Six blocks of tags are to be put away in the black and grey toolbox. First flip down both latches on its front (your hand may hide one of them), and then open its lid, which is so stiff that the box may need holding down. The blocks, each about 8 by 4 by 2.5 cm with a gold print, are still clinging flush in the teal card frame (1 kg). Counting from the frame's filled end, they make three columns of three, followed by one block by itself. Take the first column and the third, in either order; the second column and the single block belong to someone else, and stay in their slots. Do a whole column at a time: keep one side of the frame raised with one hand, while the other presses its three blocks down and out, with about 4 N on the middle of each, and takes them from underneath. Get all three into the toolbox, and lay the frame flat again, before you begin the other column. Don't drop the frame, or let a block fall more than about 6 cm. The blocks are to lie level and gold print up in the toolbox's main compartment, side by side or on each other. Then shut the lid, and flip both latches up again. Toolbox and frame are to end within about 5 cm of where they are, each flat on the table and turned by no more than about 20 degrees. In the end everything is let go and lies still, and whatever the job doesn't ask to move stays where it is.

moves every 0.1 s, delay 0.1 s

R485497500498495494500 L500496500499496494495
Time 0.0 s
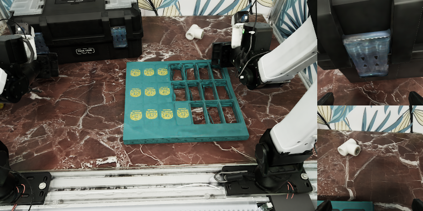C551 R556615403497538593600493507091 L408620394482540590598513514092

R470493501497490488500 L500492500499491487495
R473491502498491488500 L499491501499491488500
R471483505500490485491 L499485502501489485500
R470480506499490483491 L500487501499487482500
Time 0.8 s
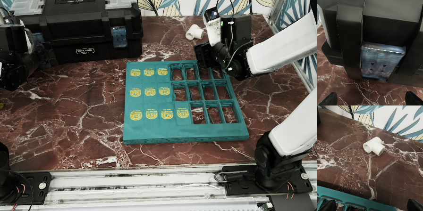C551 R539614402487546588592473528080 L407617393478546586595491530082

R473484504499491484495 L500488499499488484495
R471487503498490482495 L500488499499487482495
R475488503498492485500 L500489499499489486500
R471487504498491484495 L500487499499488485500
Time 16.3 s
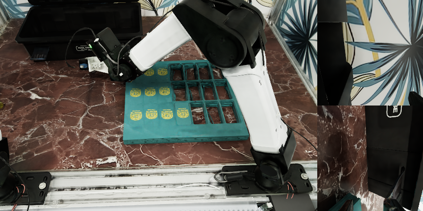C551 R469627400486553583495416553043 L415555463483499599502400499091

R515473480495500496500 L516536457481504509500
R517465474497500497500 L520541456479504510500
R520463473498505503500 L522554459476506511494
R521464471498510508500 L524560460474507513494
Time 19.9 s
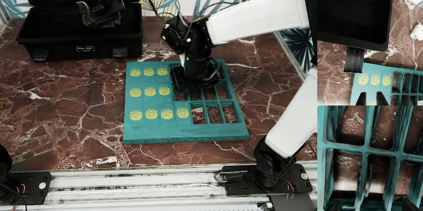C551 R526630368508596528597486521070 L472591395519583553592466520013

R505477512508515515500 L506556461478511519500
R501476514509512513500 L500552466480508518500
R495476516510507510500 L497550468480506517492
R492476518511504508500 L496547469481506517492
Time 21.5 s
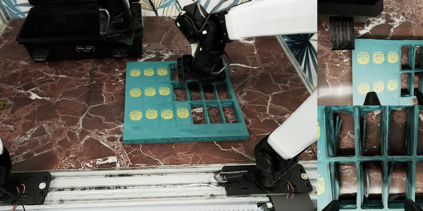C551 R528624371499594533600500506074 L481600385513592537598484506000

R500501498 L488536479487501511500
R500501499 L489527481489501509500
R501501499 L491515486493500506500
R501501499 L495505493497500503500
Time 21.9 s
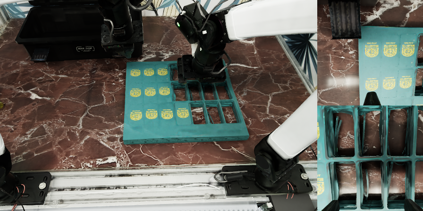C551 R528624371499594533600499506074 L480608381505596527600493506000

L497501497
R500501498
hold
R501501499
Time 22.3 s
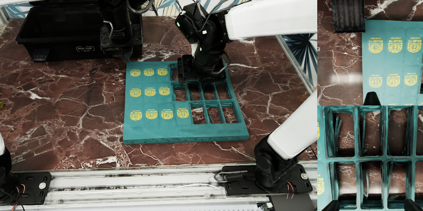C551 R528624371499594533600499506074 L479610379503597524600495506000

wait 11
R499516502
R499530504
R499531504
R500532502
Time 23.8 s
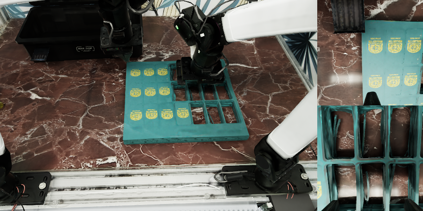C551 R528628371500595532600499505074 L479610379504597525600495506000

R499527504
R498527504
R500527502
R500522502
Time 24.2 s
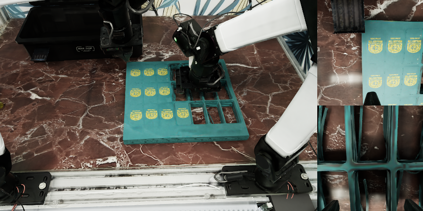C551 R528636372500595531600498505074 L479610379504597525600495506000

R500514502
R500508501
R500506499
R501507497
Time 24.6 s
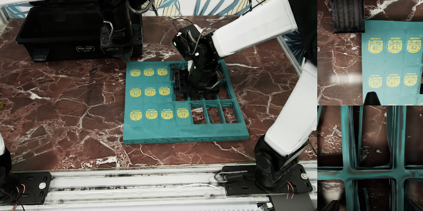C551 R527639373499594533600499505074 L479610379504597525600495506000

R502507496
R502507496
R502506496
R501504498
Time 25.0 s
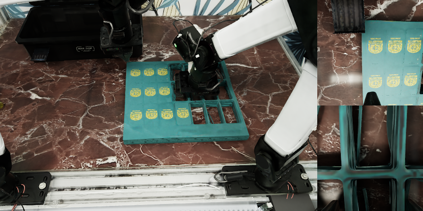C551 R528640372499594533600499505074 L479610379504597525600495506000

R500502499500500500460
R501502499499500500460
R501502498499500500460
R500502497498500500460
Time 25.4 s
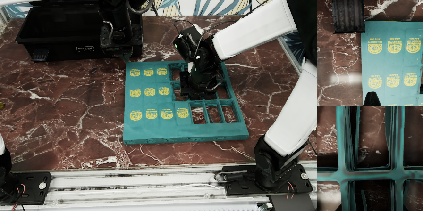C551 R528640373499594534600499506049 L479610380504597525600495506000

R500502497498500500460
R500502497498500500460
R503500497498500504490
R506498497498500508490
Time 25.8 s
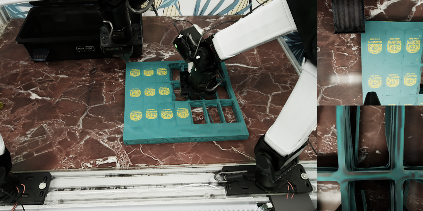C551 R528640373499594534600499506049 L479609380504597525600495506000

R506494497498500512490
R506491497498501515490
R503488498498502518490
R499485500499504521490
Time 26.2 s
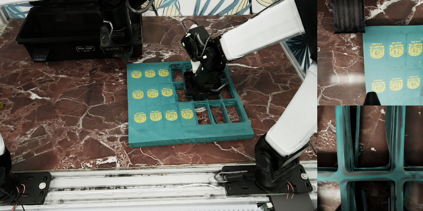C551 R530640372493594533599504510050 L479609380504597525600495506000

R498488500499505518490
R498492500499505514490
R498496500499505510490
R498497500499505509490
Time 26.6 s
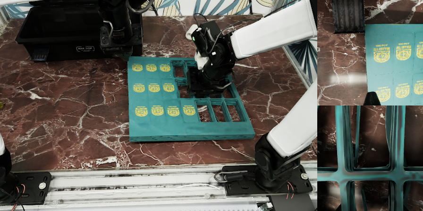C551 R530637372485593532599513510050 L479609380504597525600495506000

R498497500499505509490
R498497500499505509490
R498497500499505509490
R498497500499505509490
R498497500499505509490
R498497500499505509490
R498497500499505509490
R498497500499505509490
R498497500499505509490
R498497500499505509490
R498497500499505509490
R498497500499505509490
R498492500499505509490
R498486500499505509490
R500484497499506509490
R502483495499507508490
R503482494499509507490
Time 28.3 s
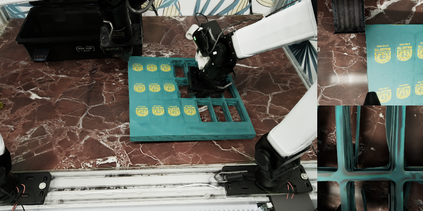C551 R530637372484593532599514510050 L479609380504597525600495506000

R500479494500511508490
R497479498501511509490
R494479502502510510490
R491483506503508511490
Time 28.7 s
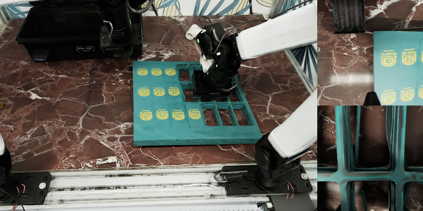C551 R534637368488595529599510507050 L479609380504597525600495506000

R489486508504508512490
R489488508504508512490
R489491508504508512490
R489493508503508512490
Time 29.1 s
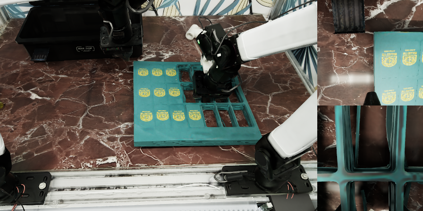C551 R535637368488595529599510507050 L479609380504597525600495506000

R489494508503508512490
R489493508502508512490
R489493508502508512490
R489493508502508512490
R489493508502508512490
R489493508502508512490
R489493508502508512490
R489493508502508512490
R489493508502508512490
R489493508502508512490
R489493508502508512490
R489493508502508512490
R489493508502508512490
R489493508502508512490
R490493507502508512490 L504500496502500500500
R491492507502508513490 L507501493503500500500
R491492506502508513490 L509501491504500500500
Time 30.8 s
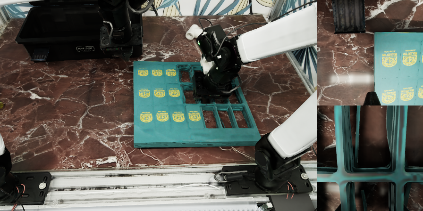C551 R534638368488595530599510507050 L479610379503597525600495506000

R491492506502508513490 L511499492505501499500
R492492505502508513490 L510498494506501499500
R492492505502508513490 L508498496506500499500
R494491503502507514490 L507498498504500499500
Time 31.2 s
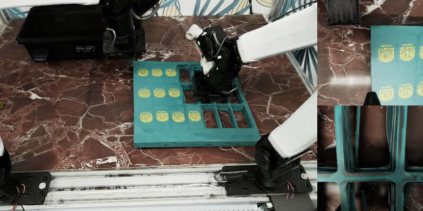C551 R534638368488595530599511507050 L481610376503596528600495505000

R496490501502507514490 L505498500503500499500
R496491501501507514490 L503498502
R495493501501507512490 L503498501
R495494501500506510490 L502499500
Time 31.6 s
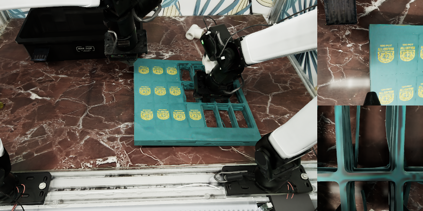C551 R535637368485594532599514507050 L482610376503595530600495505000

R495495501500506510490 L502499500
R495495501500506510490 L502499500
R495495501500506510490 L502499500
R495495501500507510490
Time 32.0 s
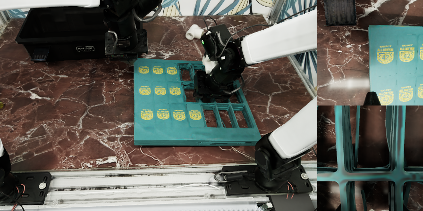C551 R535637368484594532599514507050 L482610376504595531600495505000

R495495501500507510490
R495495501500506510490
R495495501500506510490
R496494501500506510490 L507506511
R496494501500506510490 L515513522500499500500
R497495500500506510490 L521518531
R497495500500506510490 L521530534499498501500
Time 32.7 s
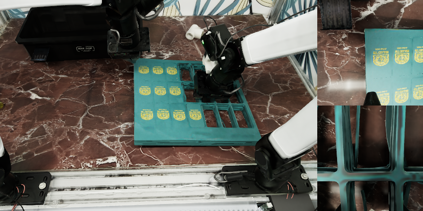C551 R535637368484593532599514507050 L485609379505594533600493505000

R497495500500506510490 L516537531498498502500
R497495500500506509490 L508536522498498502500
R497495500500506509490 L503532515
R497495500500506509490 L499529509
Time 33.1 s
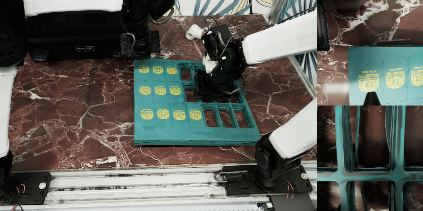C551 R535637368484593532599515507050 L490617386504595532600494506000

R497495500500506509490 L496533506
R497495500500506509490 L494536505
R497495500500506509490 L494536506
R497495500500506509490 L495536507
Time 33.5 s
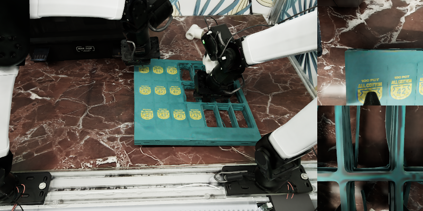C551 R535637368484593532599515507050 L490623387504594533599493507000

R497495500500506509490 L494538506
R497495500500506509490 L494533505498501503500
R496495500499506509490 L494530505497501503500
R495494501499506510490 L493526504497501504500
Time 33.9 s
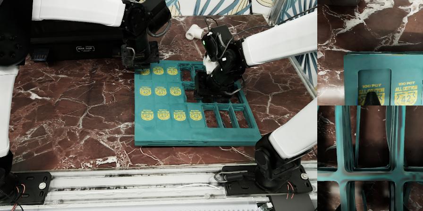C551 R535637368484593532599515506050 L490626387506594534599491507000

R495493501499506510490 L492526503496501504500
R494493501499506510490 L494511502496500504500
R494493501499506510490 L497496501496500504500
R494493501499506510490 L500480500496500504500
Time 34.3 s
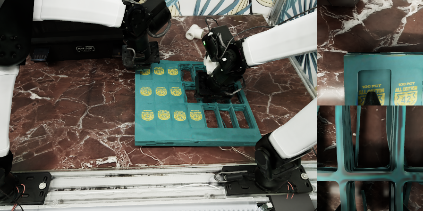C551 R535637368484593532599514506050 L490627388506594534599491506000

R494493501499506510490 L500479499497500504500
R494493501499506510490 L501479485498500503500
R494493501499506510490 L498486469497500504500
R494493501499506510490 L498486463497500503500
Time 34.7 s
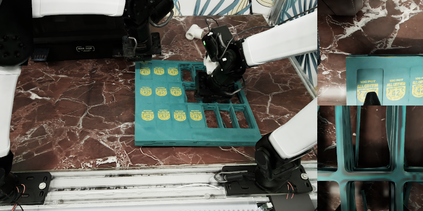C551 R535637368484593532599514506050 L491621388505594534599493507000

R494493501499506510490 L500484457
R494492501499506510490 L500484457
R494493501499506510490 L499489455
R494493501499506510490 L500492466
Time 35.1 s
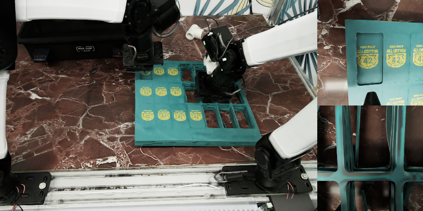C551 R535637368484593532599514506050 L492619375503595532600495505000

R494493501499506510490 L499502478
R494493501499506510490 L496510489500497499500
R494493501499506510490 L494517494
R494492501499506510490 L497517497
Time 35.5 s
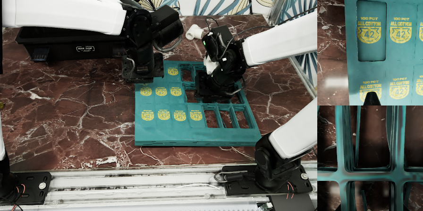C551 R535637368484593532599514506050 L491622367502595530600496505000

R494492501499506510490 L500515500502498497500
R494493501499506510490 L500515501502499497500
R493492501500506510490 L499518500502499498500
R492492502500505510490 L496522499
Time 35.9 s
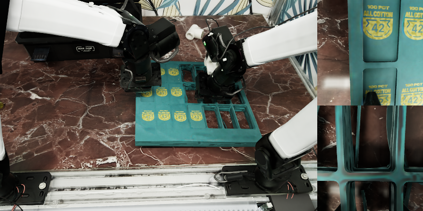C551 R536638368485593532599514506050 L490628366502595531600495506000

R492491502500505510490 L498514500
R492491502500505511490 L498509500
R491491502500505511490 L496505499
R491491502500505511490 L495505499
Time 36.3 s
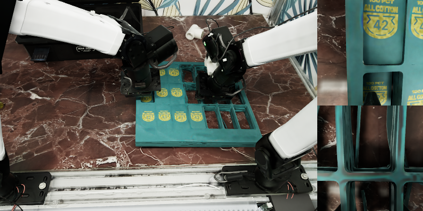C551 R536638368485594532599514506050 L490632366505594533600493506000

R491491502500505511490 L498490500
R491491502500505511490 L501475501
R491491502500505511490 L504460502
R491491502500505511490 L504464503
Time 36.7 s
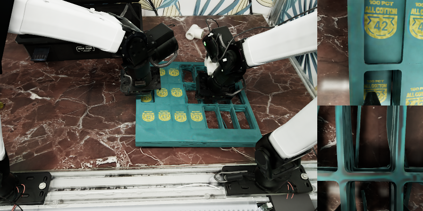C551 R536638368485594532599514506050 L491629366504595532600494506000

R491491502500505511490 L501470486
R491491502500505511490 L498475469
R491491502500505511490 L500475465
R491491502500505511490 L501477461
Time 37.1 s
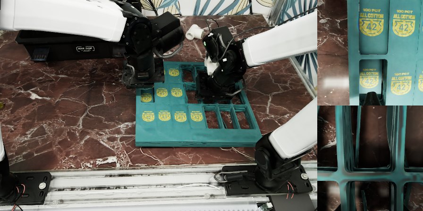C551 R536638368485594532599514506050 L493622363503595532600495506000

R491491502500505511490 L498485459
R491491502500505511490 L496492455
R491491502500505511490 L496495465
R491491502500505511490 L495503479500497500500
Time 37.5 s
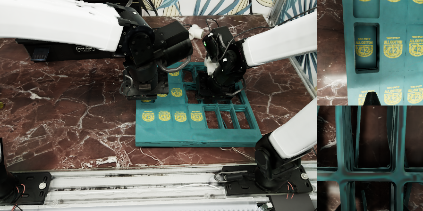C551 R536638368485594532599514506050 L494618350504595532600495504000

R491491502500505511490 L494510491500496499500
R491491502500505511490 L493516496501497499500
R491491502500505511490 L496517498501497498500
R491491502500505511490 L499516499502498497500
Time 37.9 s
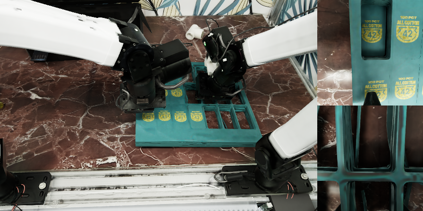C551 R536638368485594532599514506050 L492624345501595531600497506000

R491491502500505511490 L500516499502499497500
R491491502500505511490 L500518498501499497500
R490490502500505511490 L499520497
R490490502500505511490 L499516497
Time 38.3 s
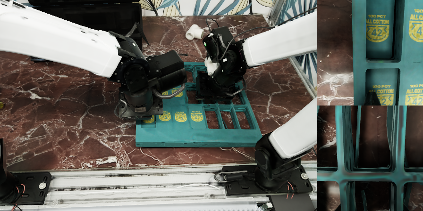C551 R537638368486594532599513505050 L491629345502595532600496506000

R490490502500505511490 L500508498
R490490502500505511490 L499505497
R490490502500505511490 L497505497
R490491502500505510490 L499490499
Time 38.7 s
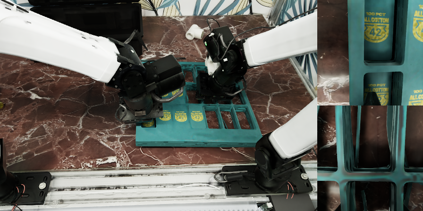C551 R537638368485593532599514505050 L492631345505594533599492507000

R490492502500504509490 L501476501499500503500
R489493502500503508490 L502468502499500503500
R490495502500503506490 L500459504
R492497501500501504490 L496458504501500502500
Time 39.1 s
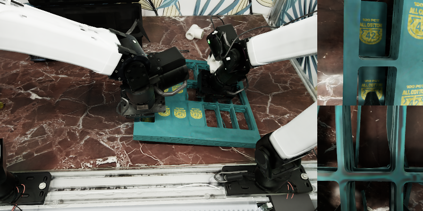C551 R536636368482593533598519501050 L493626346504594533600493507000

R493499501500499503490 L492458503501500503500
R494499501 L493466502
R495499501 L490471504503500502500
R495499501 L486475506504500502500
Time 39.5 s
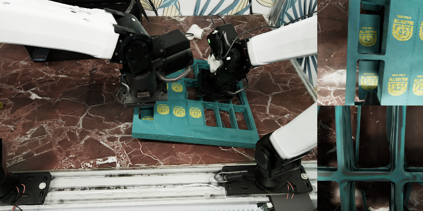C551 R536636368481592533598520500050 L493617346503594534600495507000

R495499501 L486475507504500501500
R496499501 L489475508505500500500
R496499501 L490477508504500500500
R496499501 L492480507504501500500
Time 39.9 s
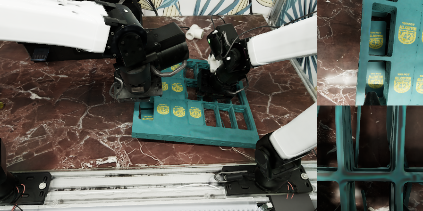C551 R536636368481592533598520500050 L490613347501593536600496508000

R496499501 L493481507504501500500
R496500501 L494480507504501500500
R496500501 L494480507504501500500
R496500501 L495481507503501499500
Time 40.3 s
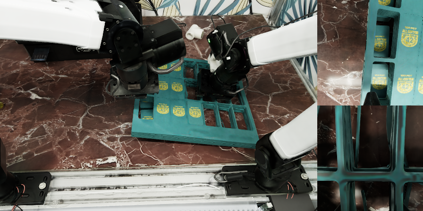C551 R536636368481592533598521499050 L488612348499593538600498508000

R496500500 L497482506503501499500
R497500500 L499483505503501498500
R497500500 L500485504502501498500
R497500500 L500485504502501498500
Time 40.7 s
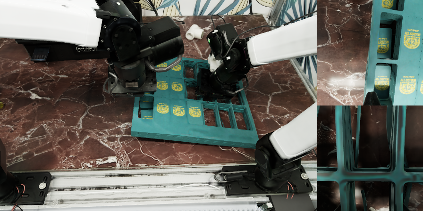C551 R536636368480592533598521499050 L486611349498592538600499508000

R497500500 L501485504502501498500
R497500500 L501487503
R497500500 L500492502
R497500500 L499498501
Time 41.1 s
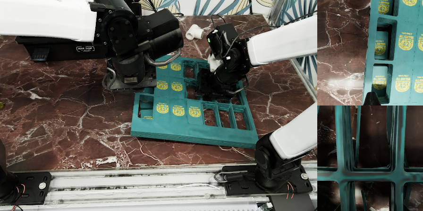C551 R536636368480592533598521499050 L487607350500592540600497507000

R497500500
R497500500
R497500500
R497500500
R497500500
R497500500
R497500500
R497500500 L487506496501500500521
R497500500 L473510492502500501521
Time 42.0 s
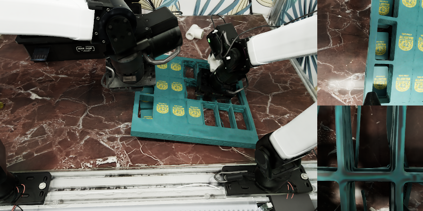C551 R536636368480592533598521499050 L486607350500592540600497507003

R497500500 L460514488502500502535
R497500500 L458513487502500501521
R497500500 L470509492502500500511
R493493499499498508490 L471511491501500501522
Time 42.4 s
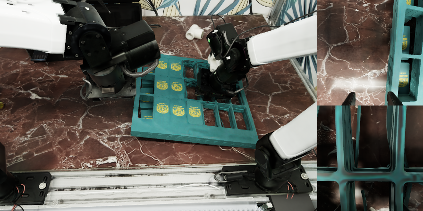C551 R536636368480592533598521499050 L474610345498591541600500507040

R489486499499497515490 L469514490500500502521
R487483498499496517490 L470514490500500502511
R486477496499494523490 L480509493
R488474494500492527490 L493505498
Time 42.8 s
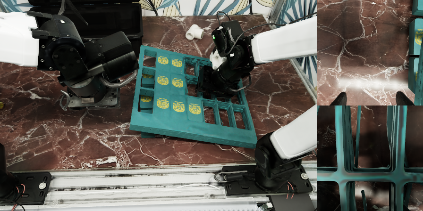C551 R535633369474591533596529497050 L465613342496591541600501507061

R491471493500491529490 L498505499
R492470490501489529490 L498506499
R495473488502487527490 L497506499
R499475488503487525490 L497506499
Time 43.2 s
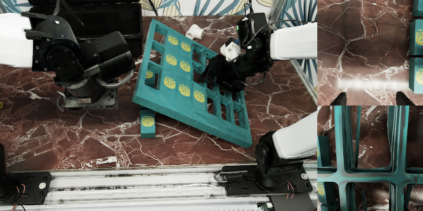C551 R536625371451580535584554492050 L464613342497591542600500507061

R501476488503487525490 L497505499
R502476488504487524490 L499503499
R503480489504488521490 L514506501
R504484489505489517490 L529510502501499499500
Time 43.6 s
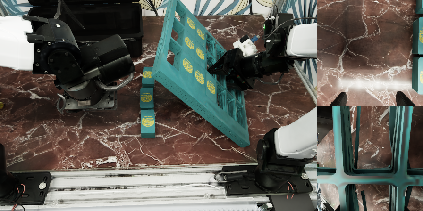C551 R540618371433565535567574492050 L464614342496591542600501507061

R504487490505490514490 L537512503501498498500
R509491493505492510490 L546512502501498497500
R512494495504494507490 L545509502501498496500
R514497496504495504490 L542509502501498497500
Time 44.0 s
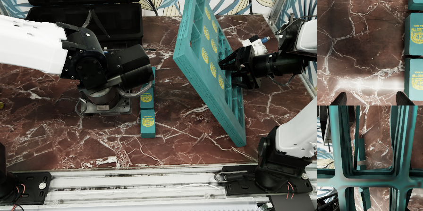C551 R544615372422552534553584493050 L473619343494591541600503506061

R510500495504495499490 L528506500
R507502493504495496490 L523505500
R505504492504496493490 L521504499
R504504492504496493490 L522504499
